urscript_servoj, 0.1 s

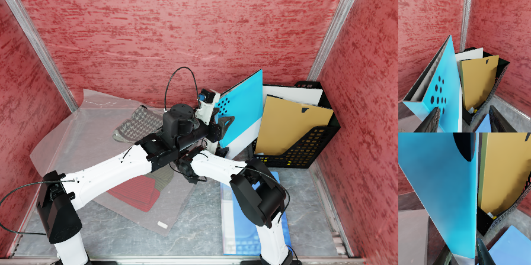R joints 44 114 81 -50 76 73, 384 -157 159, 69 -68 -24, -66 -73 18, 24. L joints -50 105 95 2 -2 -8, 368 -141 358, 65 -75 -13, -74 -66 13, 61. Camera -127 -60 872, 64 -1 -77, 0 -100 1
servoj([0.7721, 1.9847, 1.4126, -0.8771, 1.3179, 1.2766]) # right
rq_move(191) # right
servoj([-0.8761, 1.8271, 1.6564, 0.0412, -0.0269, -0.1311]) # left
rq_move(93) # left

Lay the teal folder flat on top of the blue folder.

servoj([0.7583, 1.9660, 1.4119, -0.9166, 1.4017, 1.3471]) # right
rq_move(201) # right
servoj([-0.8718, 1.8214, 1.6568, 0.0455, -0.0356, -0.1287]) # left
rq_move(94) # left
